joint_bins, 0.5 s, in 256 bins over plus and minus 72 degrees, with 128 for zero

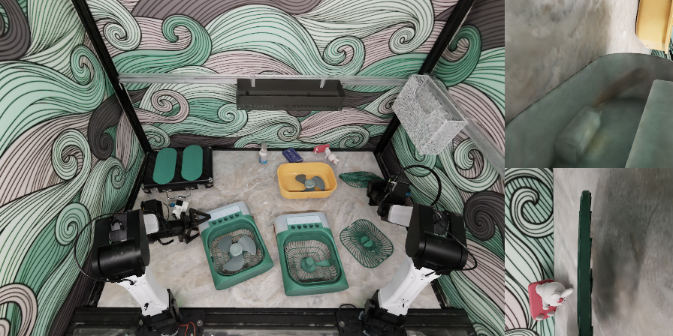R joints -18 108 51 26 -11 77, 478 -424 82, 87 -7 -49, -49 -7 -87, 4. L joints 17 102 41 -17 66 -14, 309 237 53, 35 -85 -40, 15 -36 92, 85. Camera -120 62 884, 65 0 -76, 0 -100 1

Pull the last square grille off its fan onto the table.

128 128 128 129 127 128 1 128 128 128 128 128 128 218
